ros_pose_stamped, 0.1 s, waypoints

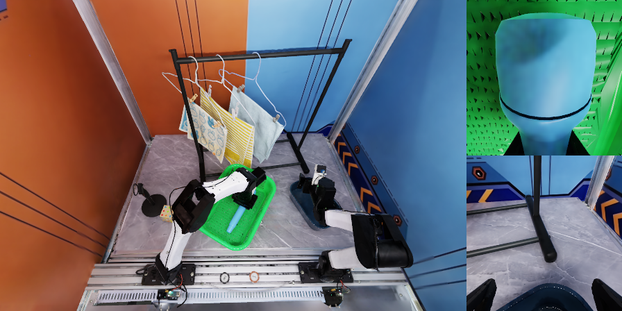R 378 -323 108, 94 -14 -32, -15 -99 1, 93. L 275 1 28, 2 -1 -100, -52 -86 0, 36. Camera -129 54 877, 64 -1 -77, -1 -100 0
right_pose: {position: {x: 0.3784, y: -0.3230, z: 0.1085}, orientation: {x: 0.812, y: -0.059, z: 0.580, w: 0.045}}
right_gripper: {position: 0.0934}
left_pose: {position: {x: 0.2754, y: 0.0008, z: 0.0280}, orientation: {x: 0.963, y: -0.269, z: 0.012, w: 0.001}}
left_gripper: {position: 0.0357}

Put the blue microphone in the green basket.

right_pose: {position: {x: 0.3785, y: -0.3230, z: 0.1086}, orientation: {x: 0.811, y: -0.059, z: 0.580, w: 0.045}}
left_pose: {position: {x: 0.2757, y: 0.0012, z: 0.0297}, orientation: {x: 0.963, y: -0.269, z: 0.008, w: 0.000}}
left_gripper: {position: 0.0248}
